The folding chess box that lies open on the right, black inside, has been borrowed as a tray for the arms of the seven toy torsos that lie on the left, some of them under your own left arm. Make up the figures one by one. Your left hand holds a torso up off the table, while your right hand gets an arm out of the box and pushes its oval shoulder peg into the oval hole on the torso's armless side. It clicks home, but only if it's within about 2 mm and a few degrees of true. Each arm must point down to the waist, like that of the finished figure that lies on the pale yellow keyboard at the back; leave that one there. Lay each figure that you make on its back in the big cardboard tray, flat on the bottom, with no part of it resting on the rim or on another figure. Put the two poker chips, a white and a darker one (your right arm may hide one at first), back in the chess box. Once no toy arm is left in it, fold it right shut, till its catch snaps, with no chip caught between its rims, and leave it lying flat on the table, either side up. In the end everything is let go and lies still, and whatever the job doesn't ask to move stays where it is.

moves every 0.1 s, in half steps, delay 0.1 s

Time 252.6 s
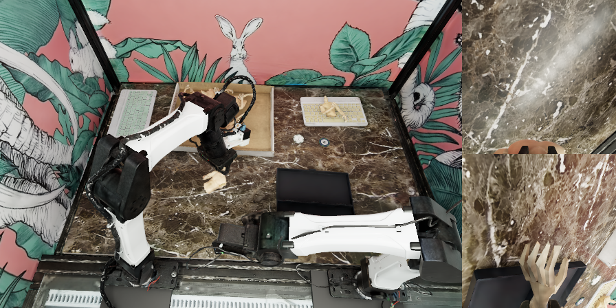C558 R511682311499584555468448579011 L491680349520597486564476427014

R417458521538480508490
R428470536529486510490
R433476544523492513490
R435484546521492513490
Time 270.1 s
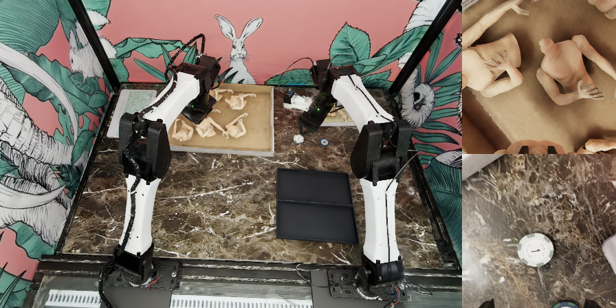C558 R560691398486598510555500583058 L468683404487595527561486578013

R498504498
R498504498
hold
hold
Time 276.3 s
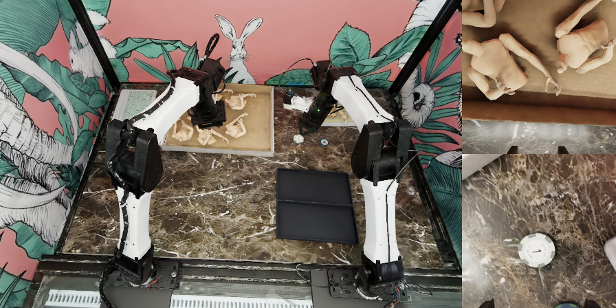C558 R560691398485598510555500583058 L483677389514596522599485502027

L542452469518564493500
L540454468518564493500
L538456466518562493500
L540458464518564493500
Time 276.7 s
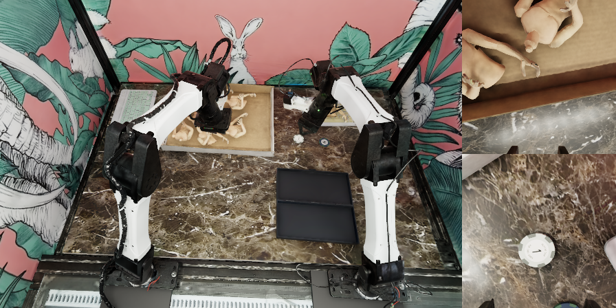C558 R560691398485598510555500583058 L488677384520596519595485473027

L540458462521564491500
L540460464521564491500
L538462462521564491500
L538464464521564489500
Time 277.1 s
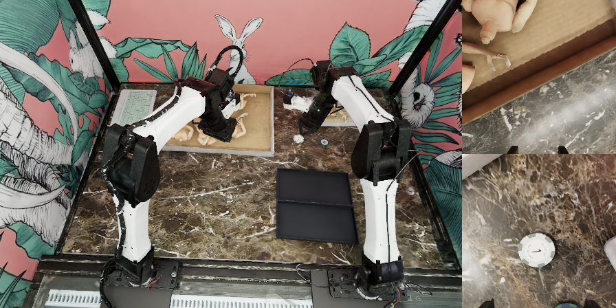C558 R560691398485598510555500583058 L492679378524596514583487446027

L538466462519562489500
L538466462519562487500
L538468462519564487500
L539470460519564485500
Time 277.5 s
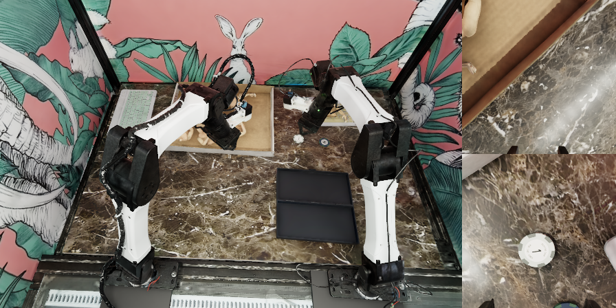C558 R560691398485598510555500583058 L496681372528596509564488424027

L537470458519564485500
L537472458519564483500
L537472458519564483500
L537472460519562483500
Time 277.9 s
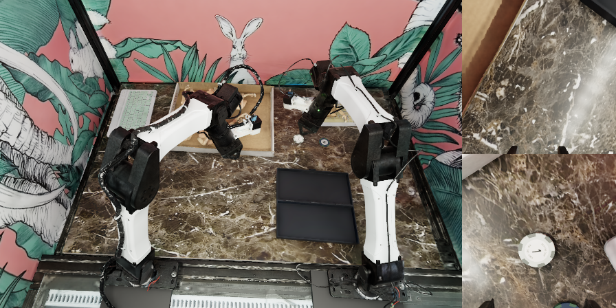C558 R560691398485598510555500583058 L499684365531595503539489409027

L530466470517546483500
L528464472515542483500
L526462476515538481500
L526464476513536481500
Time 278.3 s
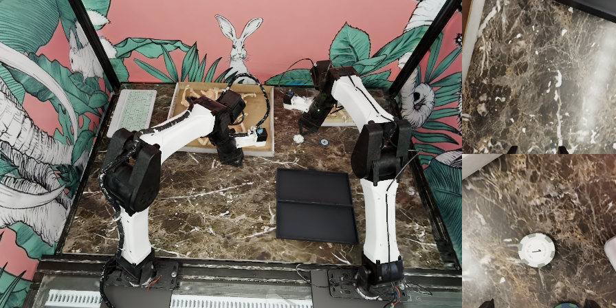C558 R560691398485598510555500583058 L501686361533594498518492402027

L524464475513532483500
L523464477511530483500
L523462477511528483500
L521464477511526483500
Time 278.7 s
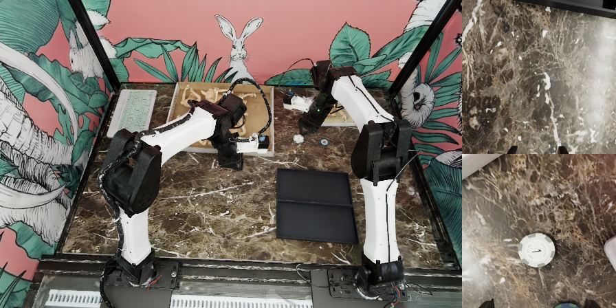C558 R560691398485598510555500583058 L502687358535594495504494400027

L521464479511524483500
L519460483509518485500
L519458489509514485500
L516456493507508486500
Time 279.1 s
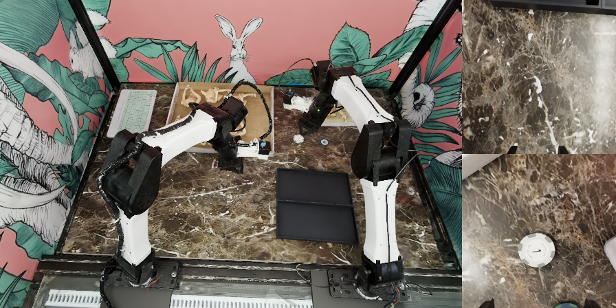C558 R560691398485598510555500583058 L503688356536593493495495400027

L516456493507506486500
L516456493507506486500
L516456493507506486500
L514462495505504488500
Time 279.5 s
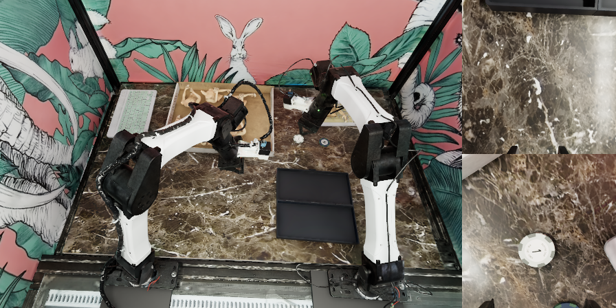C558 R560691398485598510555500583058 L504687356537593494493496400027

L510474497502502492500
L506490500
hold
hold
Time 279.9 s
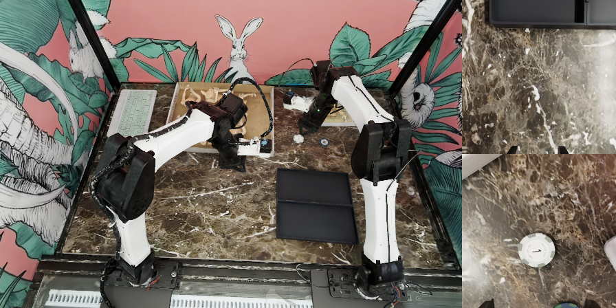C558 R560691398485598510555500583058 L505683355541591495491498400027

hold
hold
hold
L498504500
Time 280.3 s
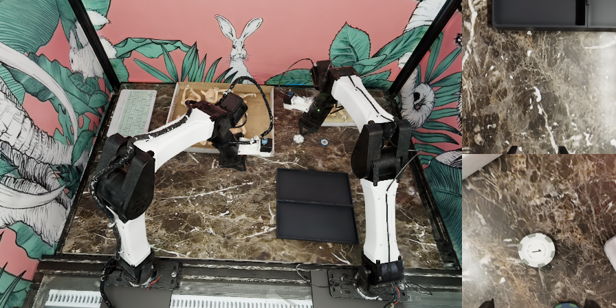C558 R560691398485598510555500583058 L506682355542591495491499400027

L498504500
L498504500
R498522504500498500500 L498504500
R494544508 L498506500
R491560509500496500500 L498506500
R491562515 L498506500
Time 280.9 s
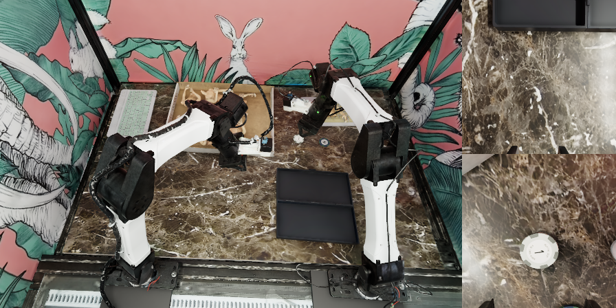C558 R560694397486599508555501583058 L506682355542591495491499400027

R489560517 L498504500
R487560517 L498504500
R487560515 L498504500
R487556511 L498504500
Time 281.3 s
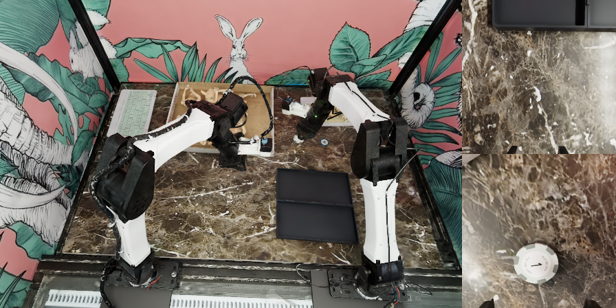C558 R560699399485598510555500583058 L505682355541591495491499400027

R489554509 L498504500
R492548507 L498504500
R492542507 L498504500
R492544505 L498504500
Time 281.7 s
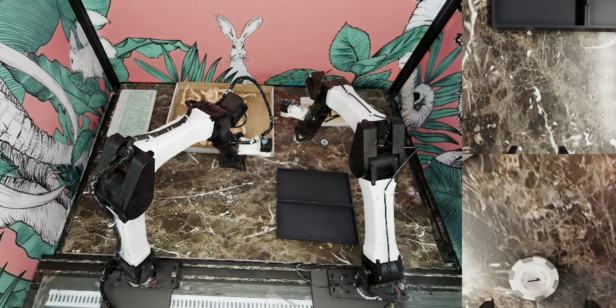C558 R559703399485598510555500584058 L505682355541591495491499400027

R490546505 L498504500
R490546503
R492542503
R494536502
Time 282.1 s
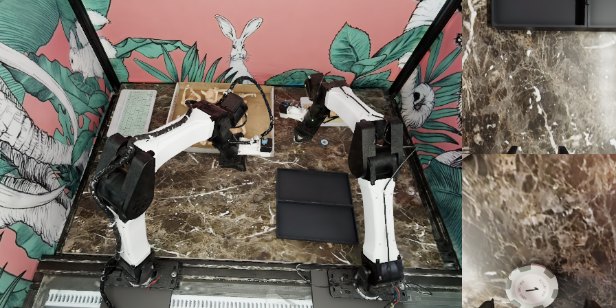C558 R559705400485598511555499584058 L505682355541591495491498400027

R494532502
R494532502
R494530502
R494528500
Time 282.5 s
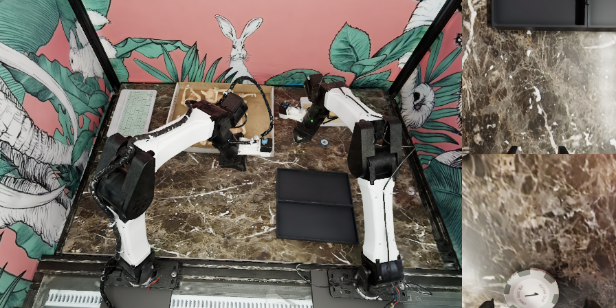C558 R559706400485598510555499584058 L505682355541591495491498400027

R496516500
R498504502
hold
hold
